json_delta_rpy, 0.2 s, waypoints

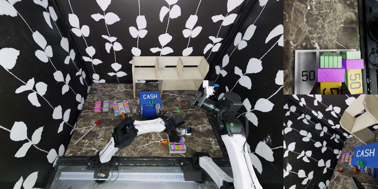R 255 -176 422, 64 77 -6, 40 -40 -83, 49. L 140 -195 72, -16 -50 -85, -98 2 18, 26. Camera -134 55 883, 64 0 -77, 1 -100 1

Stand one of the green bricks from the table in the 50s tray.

{"right": {"position": {"x": -2.3, "y": 0.2, "z": 1.8}, "rotation": {"roll": 0.1, "pitch": -0.6, "yaw": 0.0}, "grip": 0.53}, "left": {"position": {"x": 4.5, "y": -0.2, "z": -4.9}, "rotation": {"roll": 0.5, "pitch": -0.2, "yaw": 0.8}, "grip": 0.10}}
